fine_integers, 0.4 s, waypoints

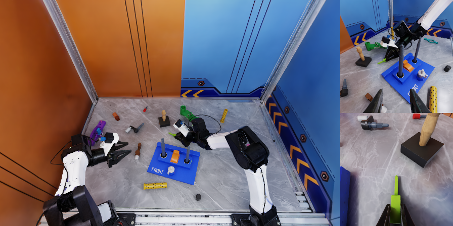R 430 17 20, 42 71 -57, 85 -52 -1, 12. L 246 243 205, 45 -86 -25, -88 -47 0, 40. Camera -135 49 872, 66 1 -75, 1 -100 -1
43001,1653,1973,-21244,-11852,-11110,1240,24630,24272,20546,17817,-10723,13827,3978

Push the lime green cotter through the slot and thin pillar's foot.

36649,-2621,9325,-18872,-13203,-9863,0,24596,24228,20610,17831,-10758,13884,4000
